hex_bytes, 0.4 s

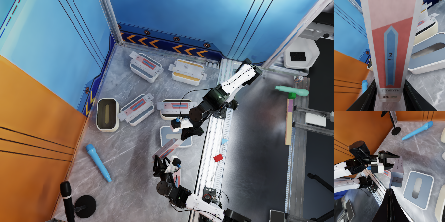R 75 990 168, -49 64 -60, -41 44 80, 2. L -32 1124 89, -28 28 92, 77 64 4, 48. Camera 1299, 0 96 29, 100 0 0

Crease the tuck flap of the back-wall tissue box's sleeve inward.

7D46DF7DCCB179D796FFF8008008007FB80A8099BA
